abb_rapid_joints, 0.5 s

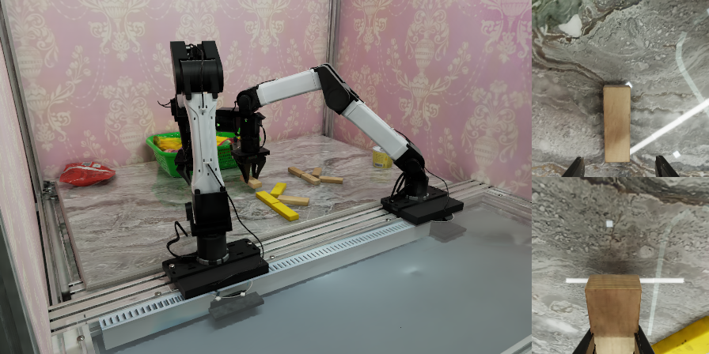R joints 46 140 123 -72 0 46, 331 35 42, -1 0 -100, -1 -100 0, 28. L joints -14 101 65 -39 6 19, 349 196 60, 22 -16 -96, -57 -82 0, 48. Camera -706 584 492, 81 -47 -36, -50 -86 -1
T_ROB_R: MoveAbsJ [45.6,139.9,122.9,-72.0,-0.3,45.5], vmax, fine, tool0;
T_ROB_R: g_MoveTo 28.4;
T_ROB_L: MoveAbsJ [-14.4,101.0,65.2,-39.2,5.8,19.2], vmax, fine, tool0;
T_ROB_L: g_MoveTo 48.5;

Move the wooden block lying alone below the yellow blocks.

T_ROB_R: MoveAbsJ [45.8,139.7,118.7,-67.9,-0.4,45.8], vmax, fine, tool0;
T_ROB_R: g_MoveTo 16.5;
T_ROB_L: MoveAbsJ [-14.4,102.6,64.9,-37.1,5.8,19.2], vmax, fine, tool0;
T_ROB_L: g_MoveTo 48.6;
